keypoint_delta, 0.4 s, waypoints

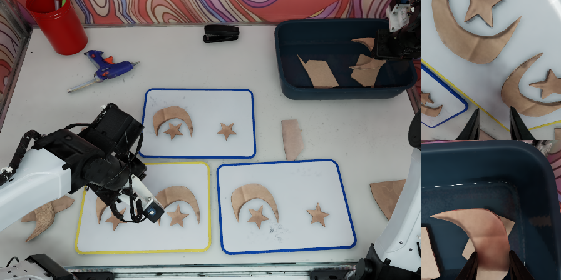R 444 635 572, 6 89 46, 100 -3 -7, 36. L -179 650 219, 9 98 16, -67 18 -72, 33. Camera 718, -1 89 45, 100 1 0

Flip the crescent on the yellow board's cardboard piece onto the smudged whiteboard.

R486449490490504483470504502 L479490492507502486479499520
